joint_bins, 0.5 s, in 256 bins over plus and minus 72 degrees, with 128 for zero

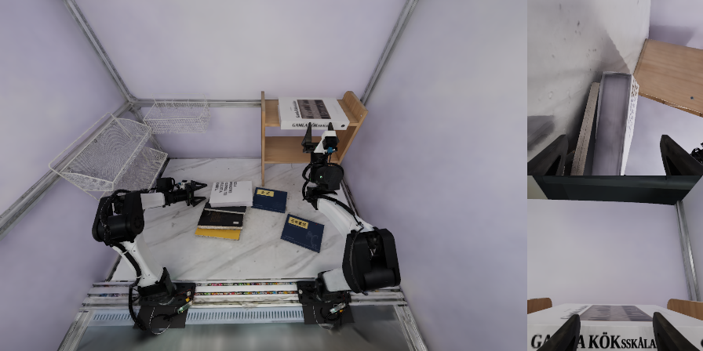R joints 7 87 58 70 6 -7, 430 -262 466, 76 -2 65, -4 -100 2, 63. L joints 12 116 61 1 61 -50, 436 245 60, 46 -80 -39, 34 -25 91, 79. Camera -56 -61 795, 63 -1 -77, -1 -100 1

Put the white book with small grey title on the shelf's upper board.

126 149 151 124 128 130 173 128 128 128 128 128 128 221
